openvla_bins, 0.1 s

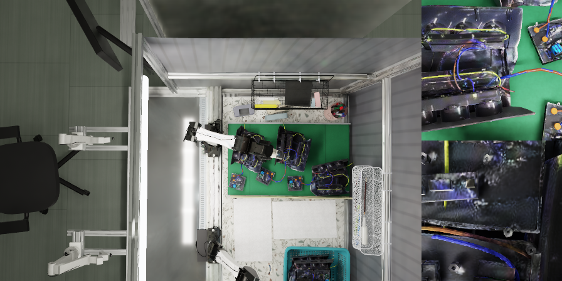R 508 749 1793, 45 -5 89, 5 100 3, 41. L 311 67 1708, 69 20 70, -26 97 -2, 24. Camera 1993, -2 -3 -100

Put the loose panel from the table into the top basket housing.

128 128 127 128 128 128 119 128 128 128 128 128 128 68
